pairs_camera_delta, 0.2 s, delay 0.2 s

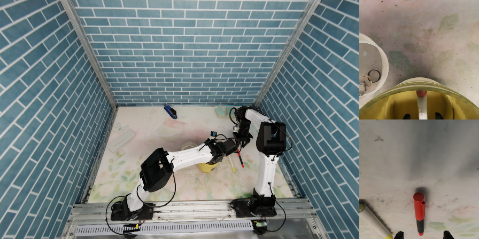R 383 169 937, 1 89 46, 100 -2 4, 33. L 169 188 824, 7 15 99, 99 11 -9, 21. Camera 876, 1 -64 -77

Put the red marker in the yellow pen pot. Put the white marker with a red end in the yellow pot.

R: position x=+0 y=+0 z=+0 rotation rx=+0.0 ry=-0.1 rz=+0.1 grip=+1 | L: position x=-42 y=-24 z=-62 rotation rx=-13.8 ry=+1.3 rz=+6.5 grip=+1
